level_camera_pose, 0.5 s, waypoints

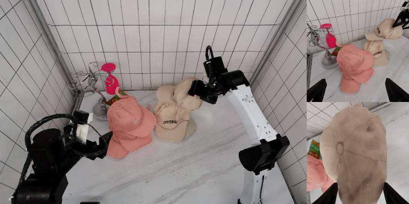R 199 617 549, -24 85 47, 92 35 -16, 72. L -188 520 310, 34 38 86, 93 0 -37, 91. Camera 903, 0 77 64, 100 0 0
R550654387476585547592535484072 L453630327534538586593500463091

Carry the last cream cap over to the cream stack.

R537670394482588543595527485062
